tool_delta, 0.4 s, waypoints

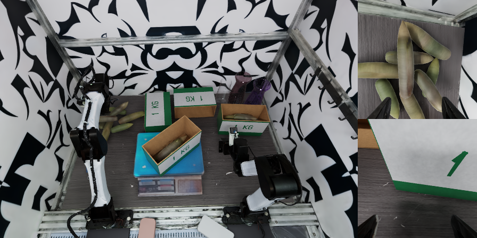R 263 907 489, -4 52 85, 100 -6 8, 91. L -420 795 626, -36 89 27, -4 -30 95, 62. Camera 959, -1 82 57, 100 1 0

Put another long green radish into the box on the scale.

R500500500500500500500 L494480601512500503503
